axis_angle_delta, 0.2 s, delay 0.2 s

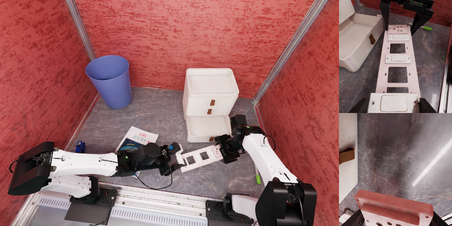R 231 -259 119, 13 21 -97, -90 -39 -21, 70. L 157 -60 163, 36 -81 -47, -91 -41 2, 56. Camera -114 -32 821, 62 4 -78, 10 -99 2

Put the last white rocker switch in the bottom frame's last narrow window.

right position: 0.0 0.0 0.0; rotation: -0.29 -0.96 0.05 0.1; gripper: 5.4
left position: 0.2 -0.7 1.1; rotation: -0.93 -0.36 -0.04 4.0; gripper: 1.5
